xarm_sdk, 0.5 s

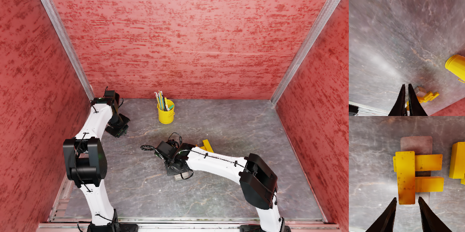R 256 54 69, 28 6 -96, 28 -96 2, 40. L 404 306 129, 13 -11 -99, 82 -55 17, 4. Camera -103 68 888, 63 -1 -78, 1 -100 1
right.set_servo_cartesian([255.7, 53.6, 69.5, 178.7, -16.5, 16.8])
right.set_gripper_position(374)
left.set_servo_cartesian([403.9, 305.9, 129.1, 170.2, 0.9, 56.0])
left.set_gripper_position(42)

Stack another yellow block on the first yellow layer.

right.set_servo_cartesian([298.1, 17.3, 106.5, 179.4, -12.8, 17.0])
right.set_gripper_position(491)
left.set_servo_cartesian([404.0, 305.8, 129.1, 170.2, 0.9, 55.9])
left.set_gripper_position(33)
